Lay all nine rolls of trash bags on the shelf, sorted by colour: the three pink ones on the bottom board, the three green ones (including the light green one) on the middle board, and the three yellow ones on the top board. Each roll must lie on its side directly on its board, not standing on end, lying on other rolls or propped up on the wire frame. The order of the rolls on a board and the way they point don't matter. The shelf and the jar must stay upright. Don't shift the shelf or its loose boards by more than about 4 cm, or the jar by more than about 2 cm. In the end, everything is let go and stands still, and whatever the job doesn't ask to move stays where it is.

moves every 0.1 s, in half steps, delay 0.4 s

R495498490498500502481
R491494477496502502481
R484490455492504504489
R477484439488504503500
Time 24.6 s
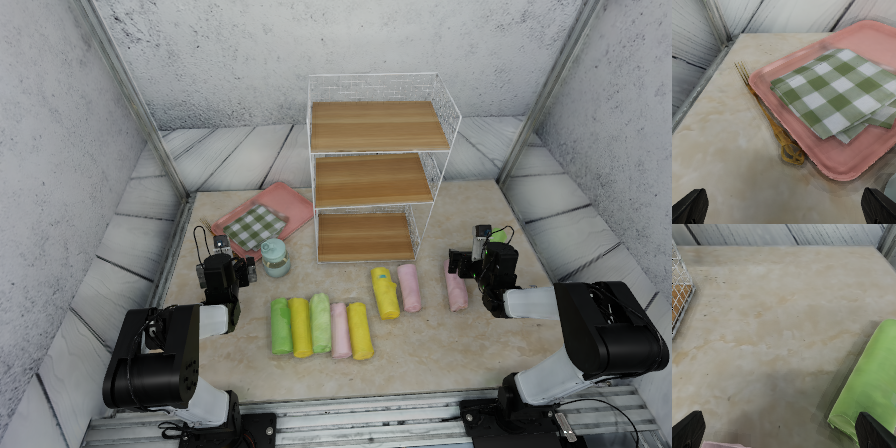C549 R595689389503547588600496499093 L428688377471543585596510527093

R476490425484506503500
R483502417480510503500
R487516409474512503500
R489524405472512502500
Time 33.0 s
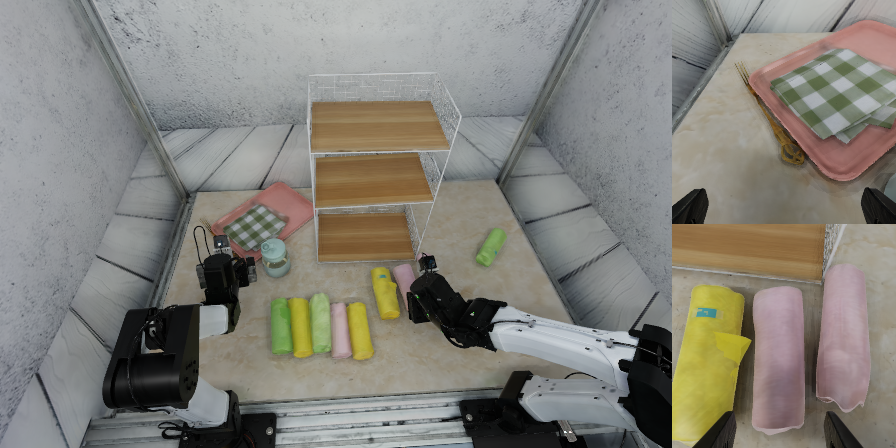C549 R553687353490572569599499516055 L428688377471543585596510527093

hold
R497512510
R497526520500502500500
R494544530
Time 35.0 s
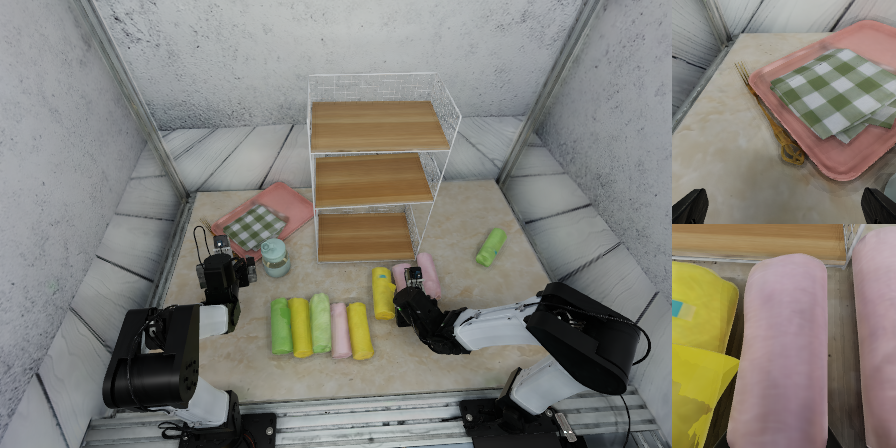C549 R550704358493566575600499510037 L428688377471543585596510527093

R510458501
R504424500
R496390504
R476388505502498502490
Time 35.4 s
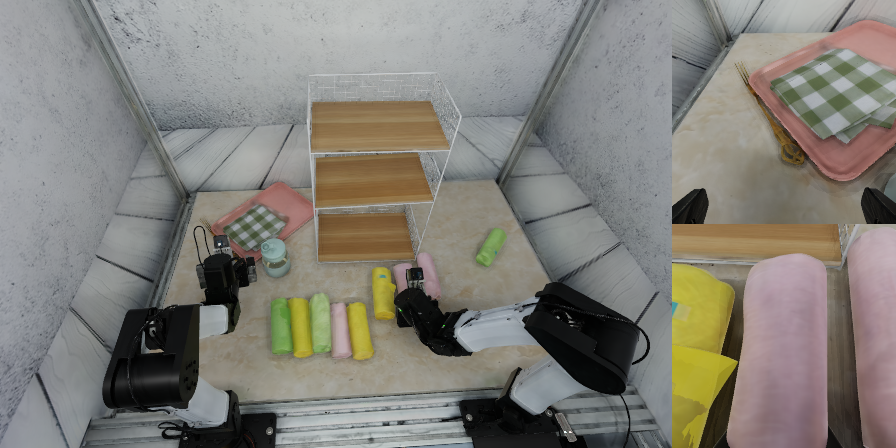C549 R551704358494565576600499508037 L428688377471543585596510527093

R464408496500496498490
R463450488494494492490
R469474486492496492490
R476484493494498492490
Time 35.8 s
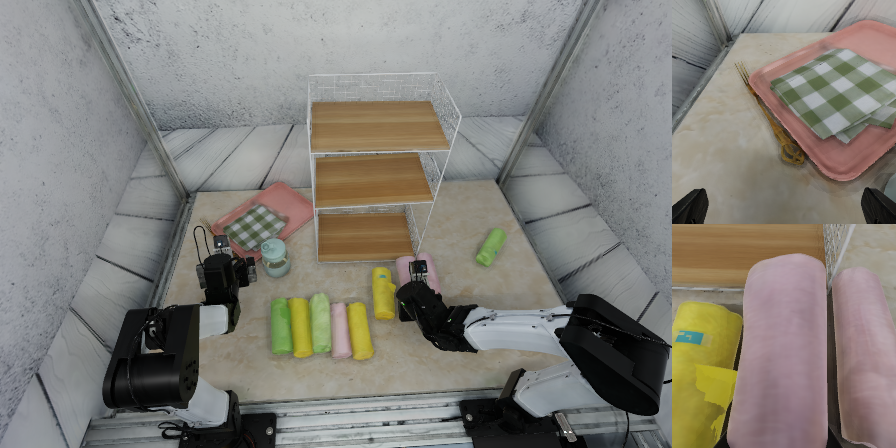C549 R550692359494563577600501508037 L428688377471543585596510527093

R480488495496500494490
R486488497
R486486499
R486486503
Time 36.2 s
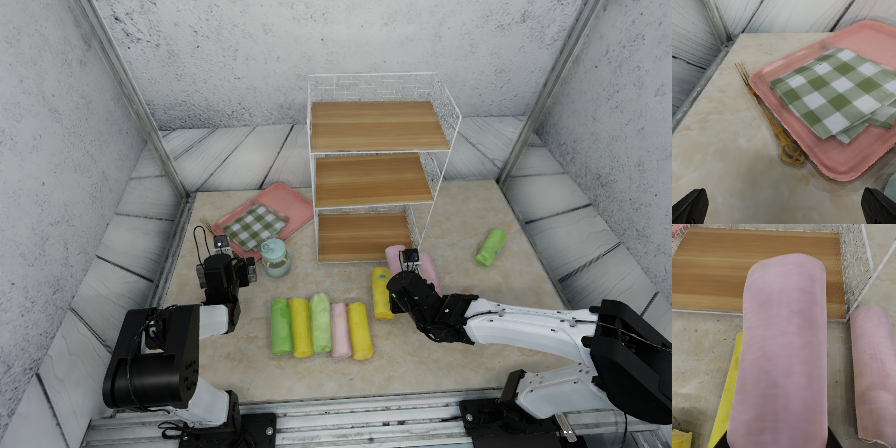C549 R542683359491563577599501512037 L428688377471543585596510527093

R482486503
R482486503500500500490
R482484503
R486486503
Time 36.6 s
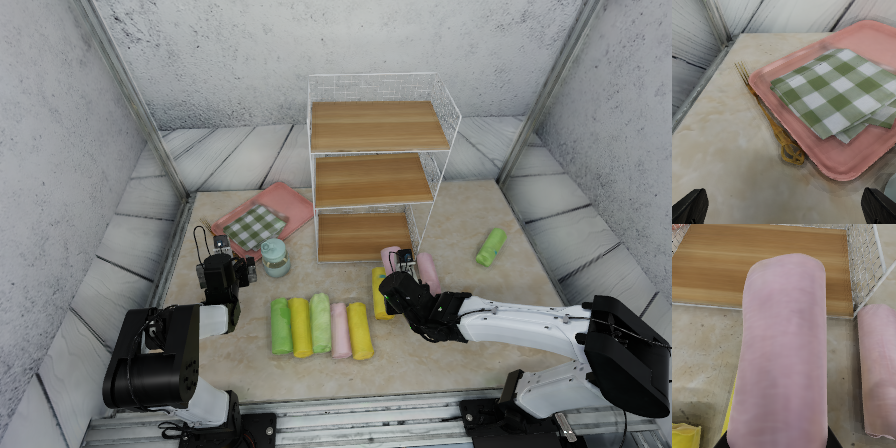C549 R539683358491564576599498512037 L428688377471543585596510527093

R490486503
R496488502
R498488504
R498488504
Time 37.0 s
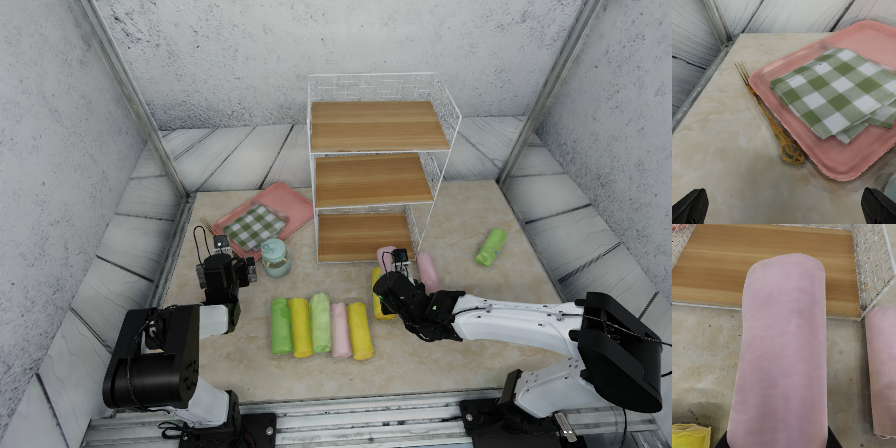C549 R537682358491564576599499513037 L428688377471543585596510527093

R498488504
R498488504
R500494502
hold
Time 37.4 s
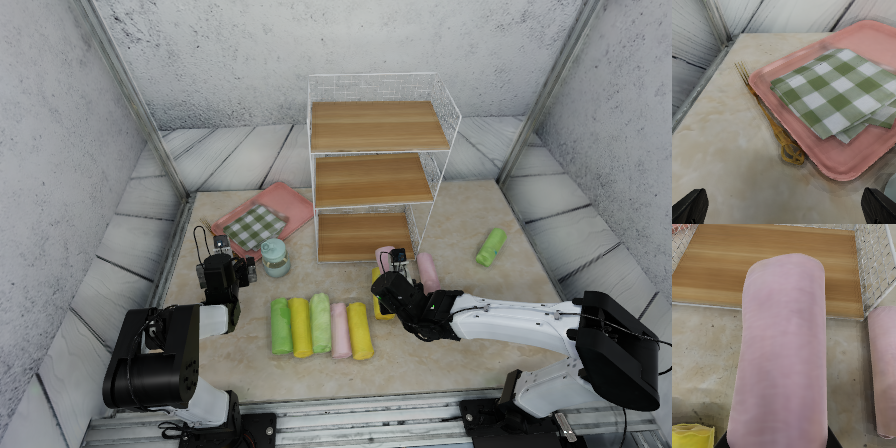C549 R536682358491564576599498513037 L428688377471543585596510527093

hold
hold
hold
hold
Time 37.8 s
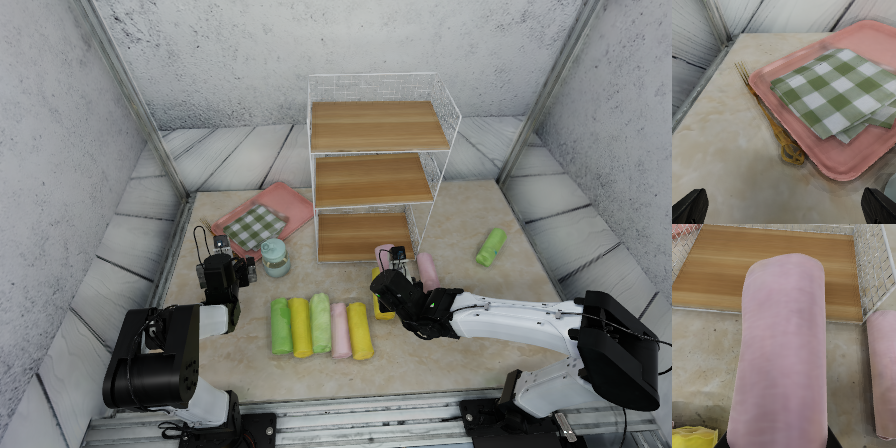C549 R536681358491564576599498512037 L428688377471543585596510527093

R482500499500496500490
R464500500500494500490
R438500499498490500490
R424500498498488500490
R418502501496488500490
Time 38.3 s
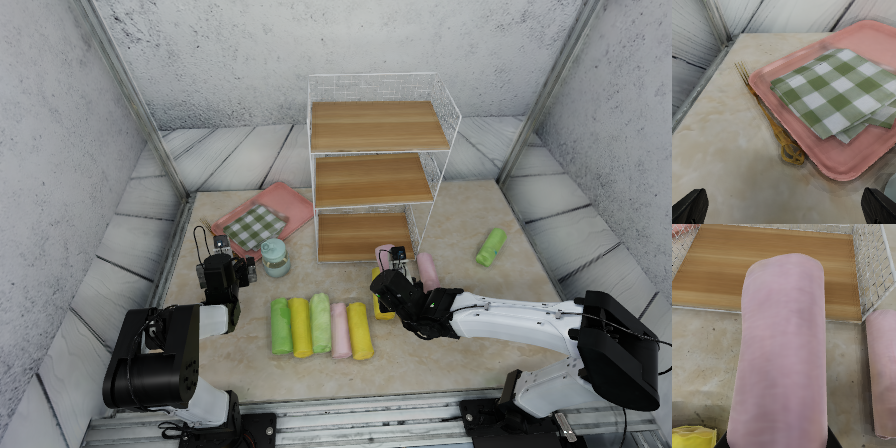C549 R536681358492564576599498513037 L428688377471543585596510527093

R418504501496488500490
R423508512496490500490
R425512518494490500490
R446520539494492498490
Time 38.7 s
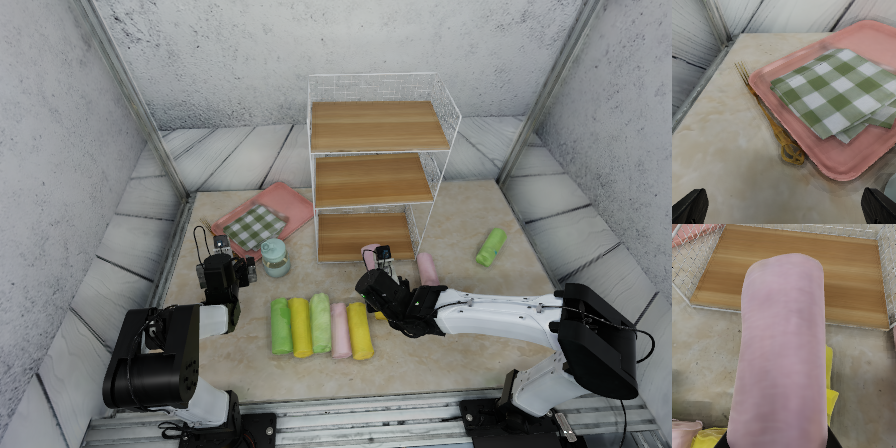C549 R524680358487564575598498518037 L428688377471543585596510527093

R461528556494492500490
R476534567494492498490
R484532579496494500490
R479528581498492502490
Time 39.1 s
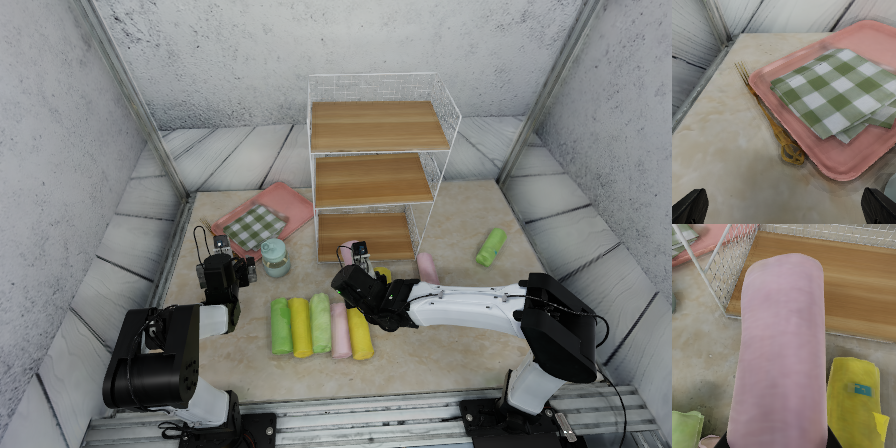C549 R512681362485564575598498521037 L428688377471543585596510527093

R471524581500490504490
R469526580500490506490
R471526581498490506490
R474528579498490504490
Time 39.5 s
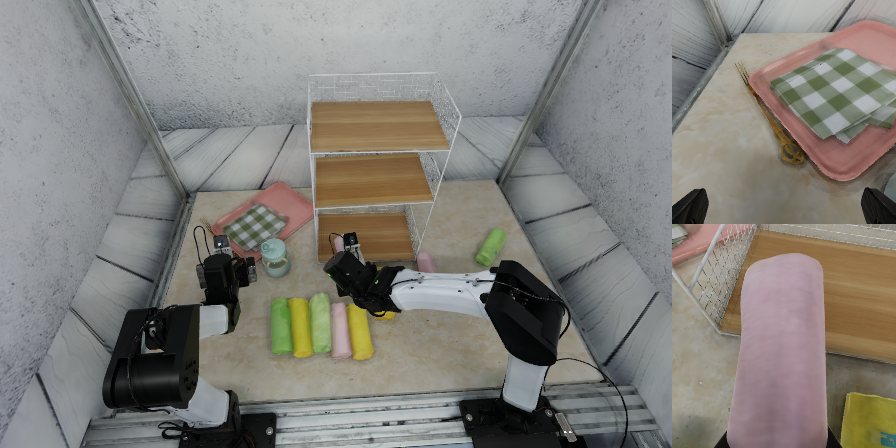C549 R510686374487566574598496520037 L428688377471543585596510527093

R474528577498490504490
R474528569500490504490
R479530557500490504490
R484522539498490504490
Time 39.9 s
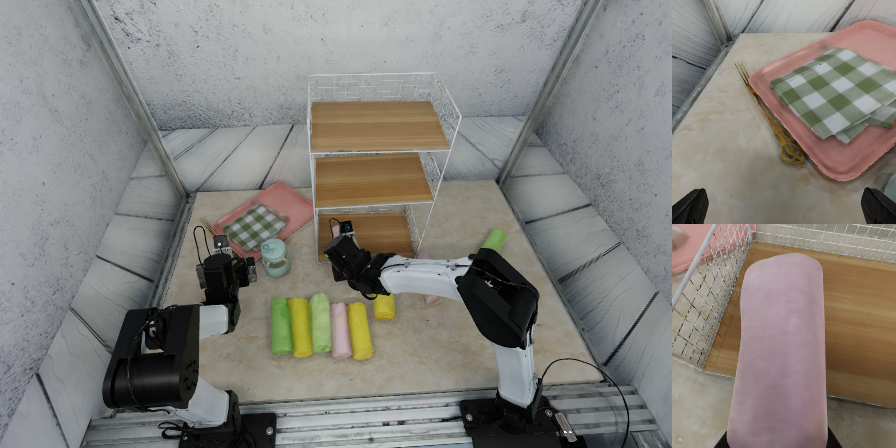C549 R508690385487566574598496520037 L428688377471543585596510527093

R484522531498492504490
R484520529500492506490
R485520525500492506490
R489524521498492504490
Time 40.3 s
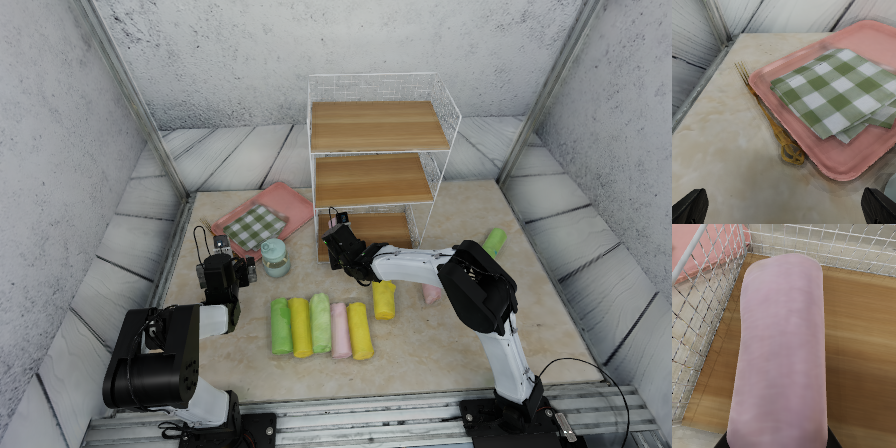C549 R506695396487567573598496521037 L428688377471543585596510527093

R491522520498494504490
R489520519500494504490
R489516515500494504490
R491518516500494506490
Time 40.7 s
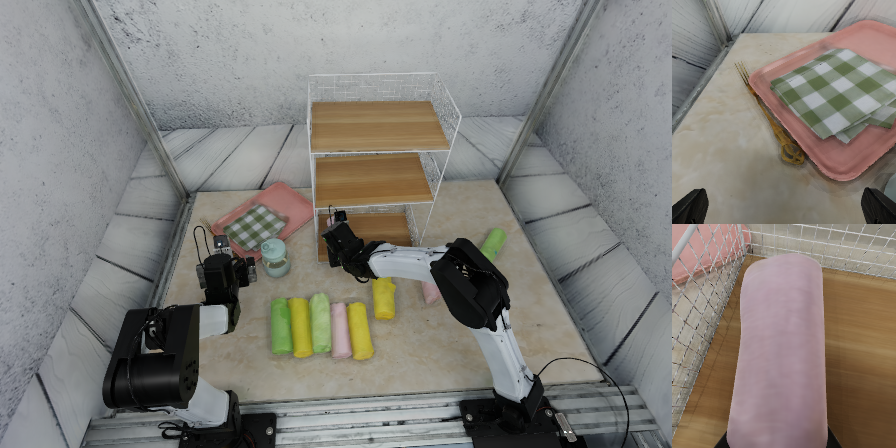C549 R505698398486567573598496522037 L428688377471543585596510527093

R491518516500494506490
R491516516500494506490
R491512514500494504524
R491508512500494504524
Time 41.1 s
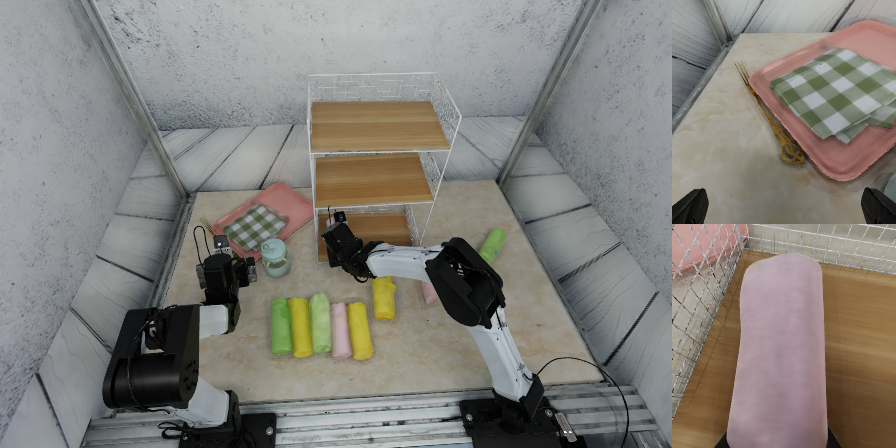C549 R504700400486567573597496522037 L428688377471543585596510527093

R493508510500494504522
R496512506498494504500
R498516504498494502500
R500516502496494502500
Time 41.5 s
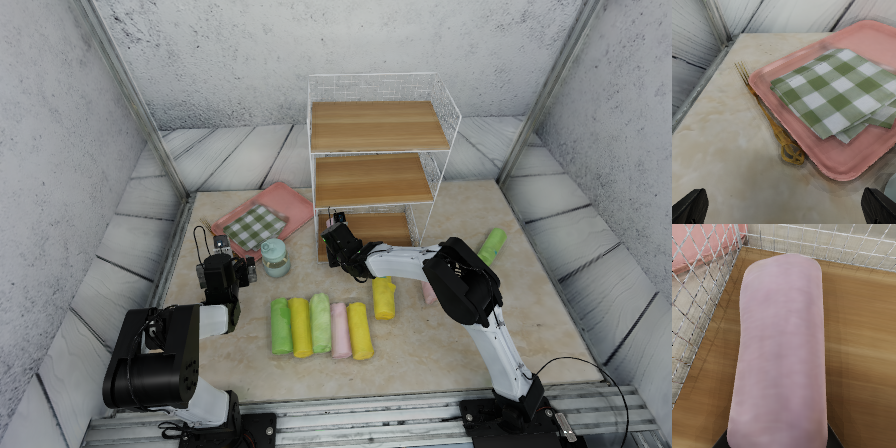C549 R504700401486566573598497522059 L428688377471543585596510527093

R500516500
R500512496
R500508496
R500506494
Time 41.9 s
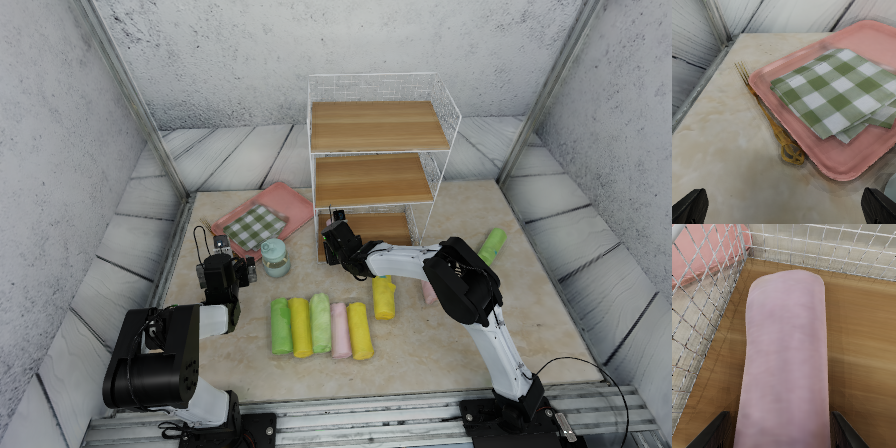C549 R503700402484566574597498523060 L428688377471543585596510527093

R502506496
R504506496
R504506496
R502504496
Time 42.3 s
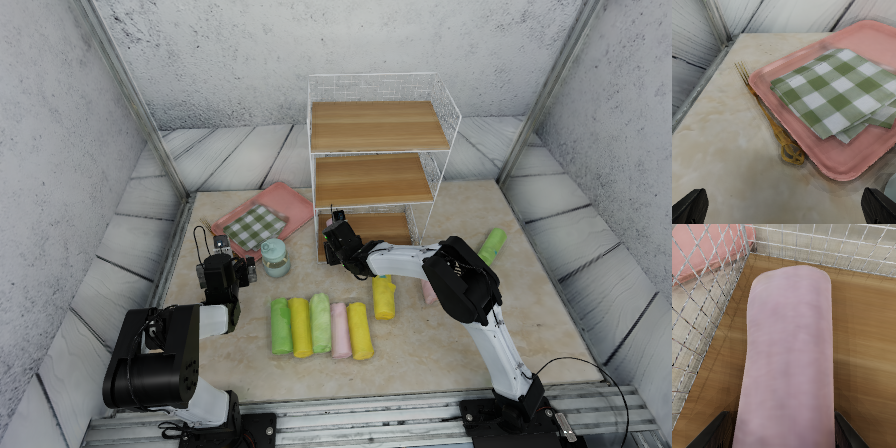C549 R503701402482566573597500525060 L428688377471543585596510527093

hold
hold
hold
R503488490
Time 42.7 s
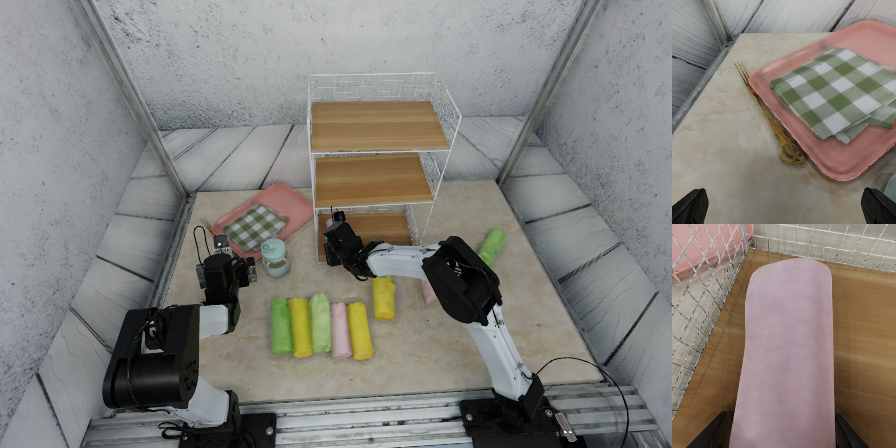C549 R503702402482567572597499525060 L428688377471543585596510527093

R505478480
R510466461
R517454441
R516442427
R512432423
R512424429506504502500
R516422433508506504500
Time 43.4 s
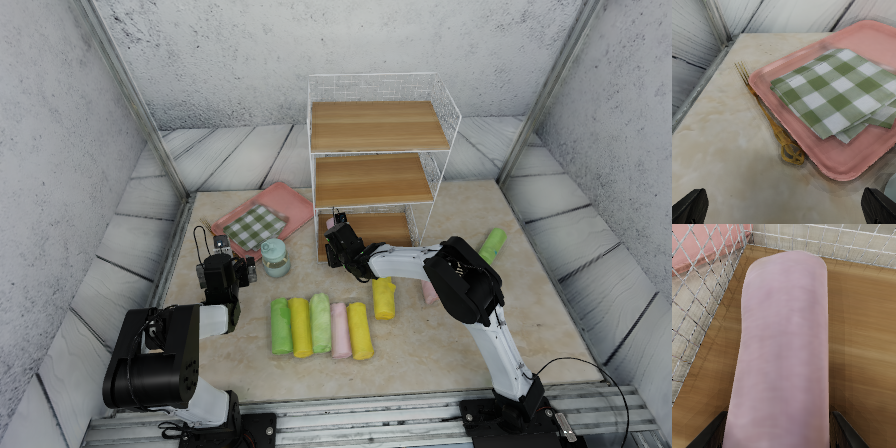C549 R505702400482567572597499525060 L428688377471543585596510527093

R520426433508508504516
R526432431506508504516
R544438436506510502509
R559444441506512502500
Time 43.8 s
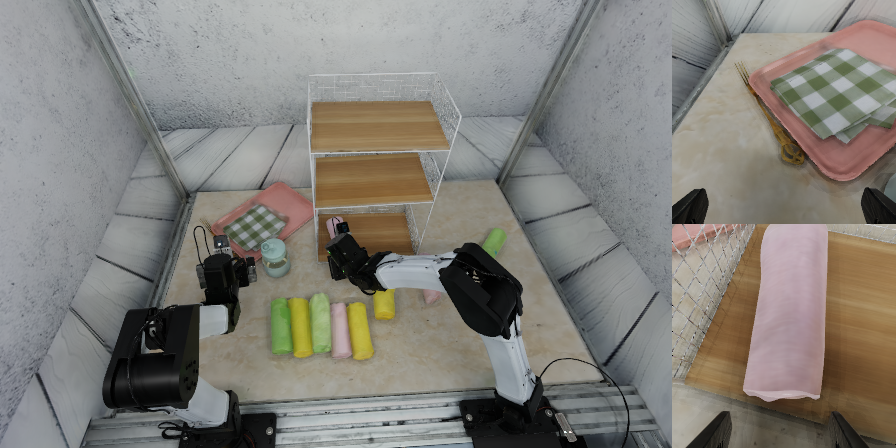C549 R507696386482569570596498527060 L428688377471543585596510527093

R575450452506514502500
R580456458506514502500
R582460463506514502500
R584464467506514502500
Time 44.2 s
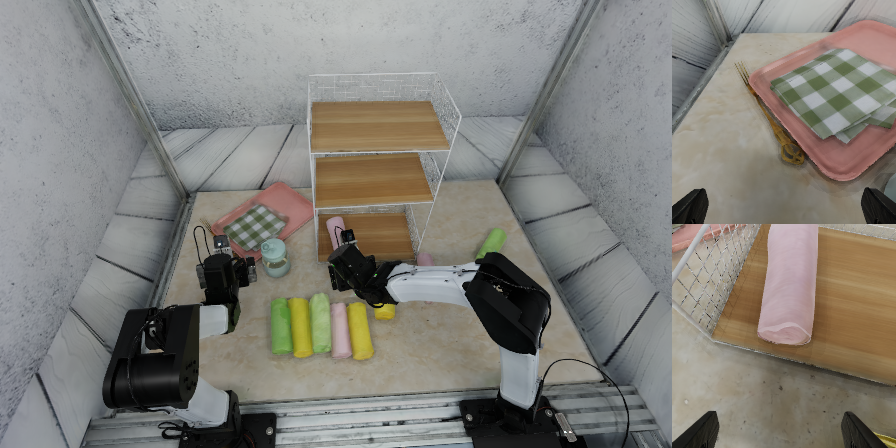C549 R512691375483568571596498526076 L428688377471543585596510527093

R586468471506514502500
R588470473506514504500
R591474477506516502500
R593476479508516502500
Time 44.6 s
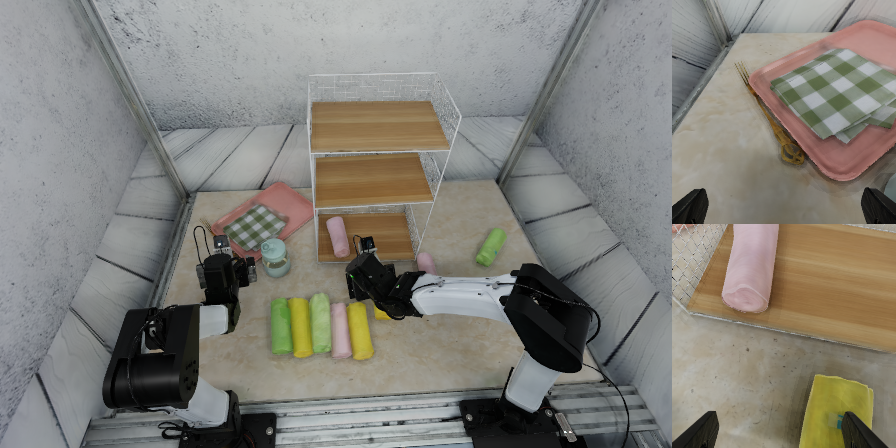C549 R524688367486568572597497522076 L428688377471543585596510527093

R591478479508516502500
R593482479508516502500
R591482481508516502500
R589484483508514502500
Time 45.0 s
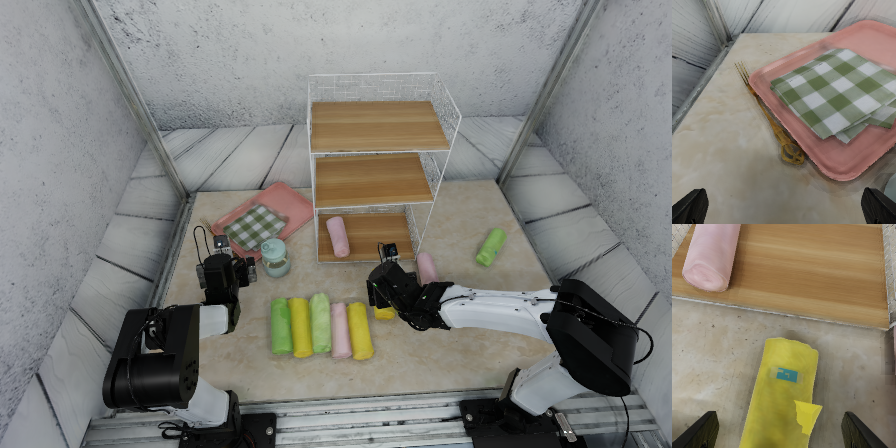C549 R537687362488568572598497518076 L428688377471543585596510527093

R563486489506510500500
R557490491506508500500
R550494493506506498500
R553496491506508498500
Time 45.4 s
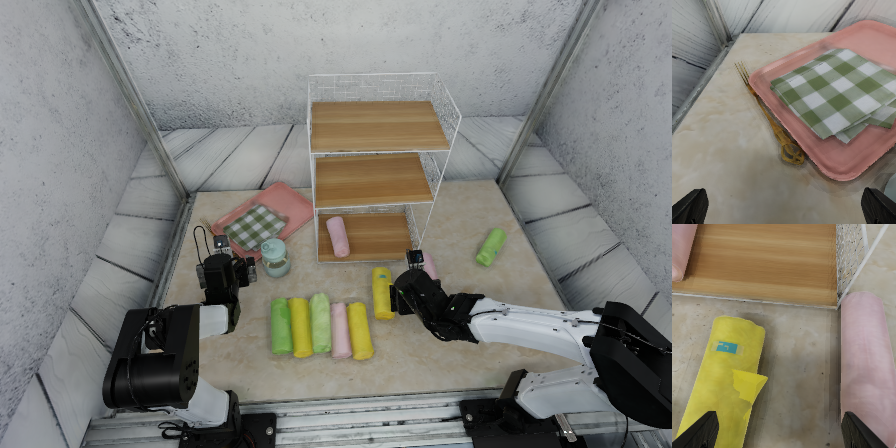C549 R549687358492567574599499512076 L428688377471543585596510527093

R538490494506506500500
R528490502508504502500
R526494505506504502500
R524498507506502502500
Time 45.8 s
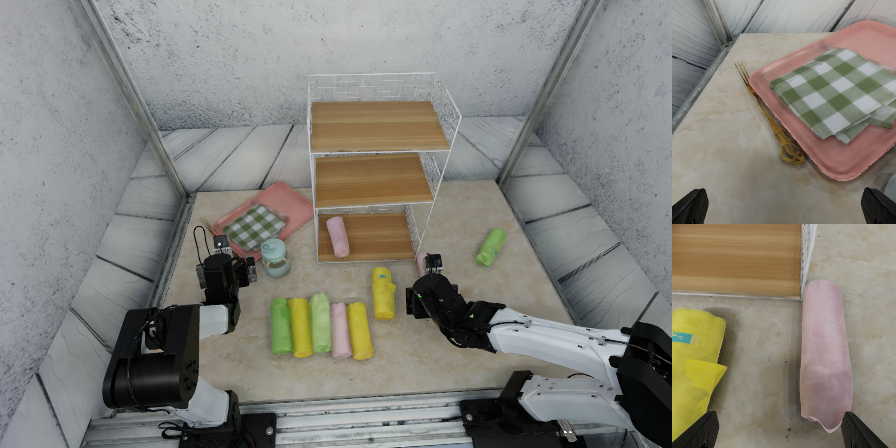C549 R560688356496566575600498507076 L428688377471543585596510527093

R516494509508502502500
R510492509508500504500
R510490509508500504500
R512490509508500506500
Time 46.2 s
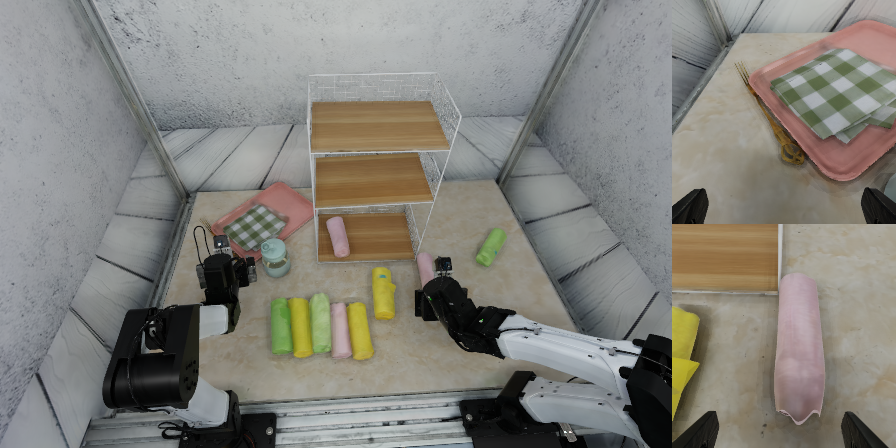C549 R564689356499565576600497504076 L428688377471543585596510527093

R508486508508500504500
R500484506508500504500
R496482506508498504500
R496484506506500504500
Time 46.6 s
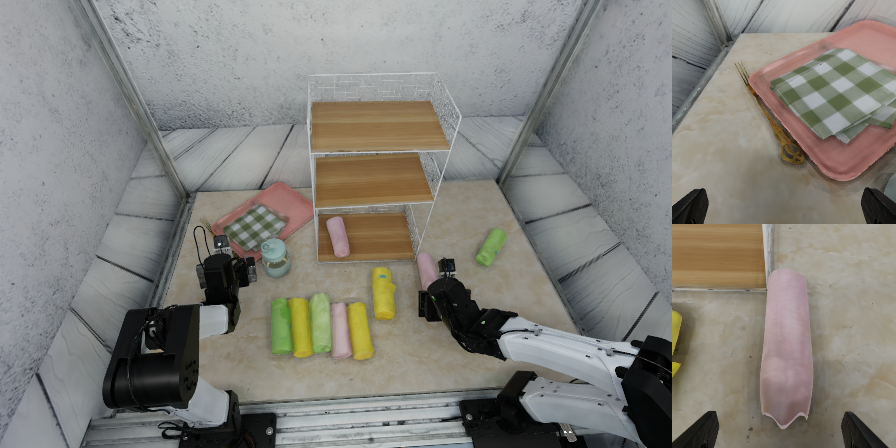C549 R567691356500565576600496503076 L428688377471543585596510527093

R498484504506500504500
R498484504506500504500
R498486504506500504500
R498490502
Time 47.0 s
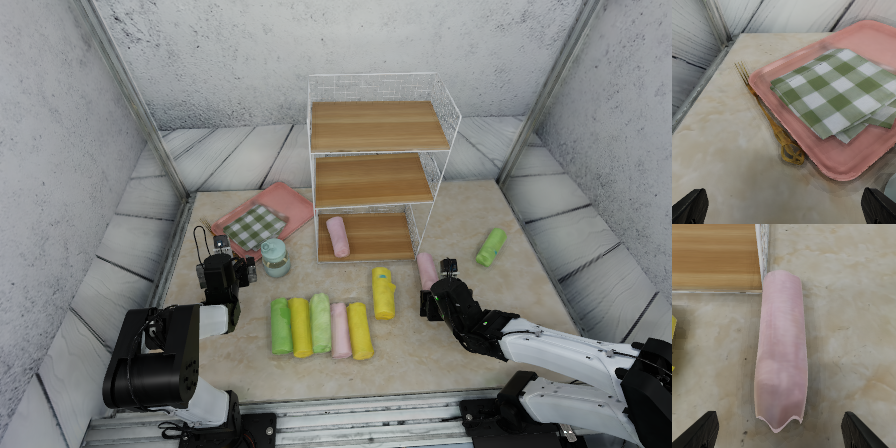C549 R568691357500564577600497503076 L428688377471543585596510527093

hold
hold
hold
R501512512
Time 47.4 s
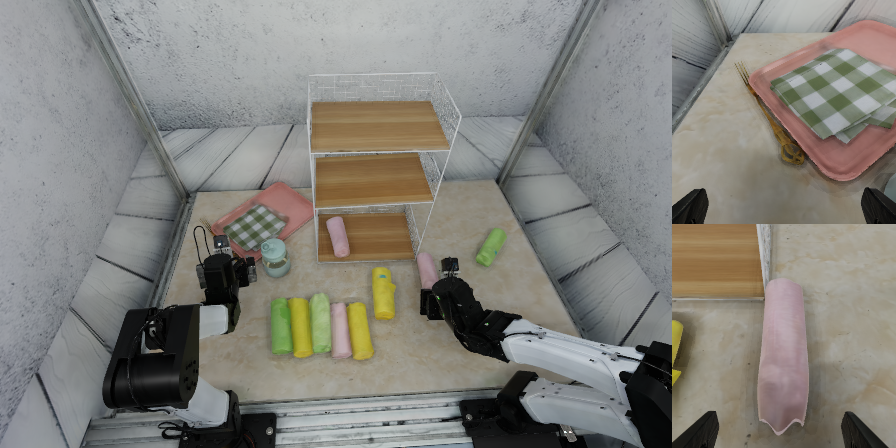C549 R567689357499562578600499503076 L428688377471543585596510527093

R503522526502500500500
R502538542504500498500
R499548550506498500500
R493546552508496502500
R487538553512496505500
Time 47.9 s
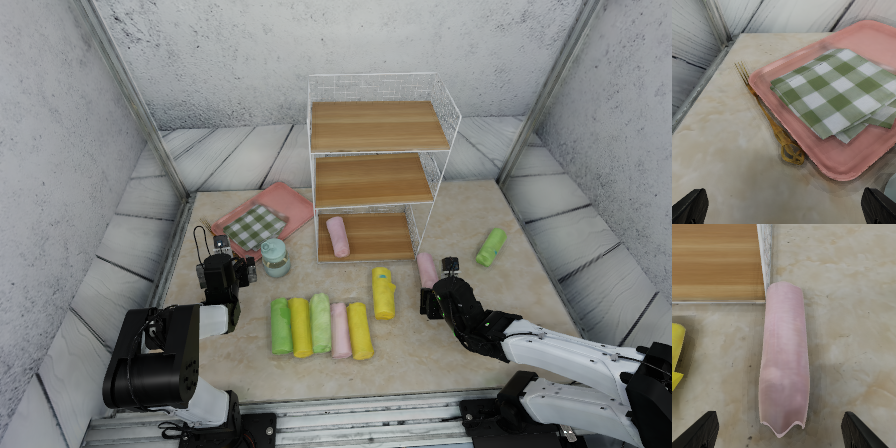C549 R568690359499562579600499502076 L428688377471543585596510527093

R483526545514494507500
R484522537514496507500
R488514527512496507500
R491510522510498507500
